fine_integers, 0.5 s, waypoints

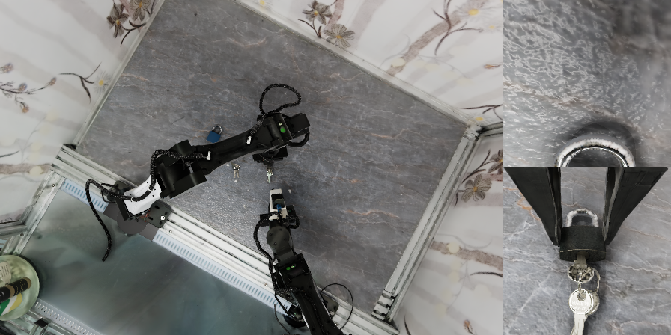R 237 -51 66, 70 51 -51, 59 -81 0, 0. L 329 17 23, -22 -13 -97, 60 -80 -3, 31. Camera 234 31 920, 5 2 -100, 48 -87 1
23722,-5097,6615,-23689,-7748,-13544,0,32920,1686,2307,29046,9757,-3876,3124

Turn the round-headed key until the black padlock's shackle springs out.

24179,-4721,7038,-23594,-7731,-13685,0,31640,299,3680,28186,9160,-5968,1893
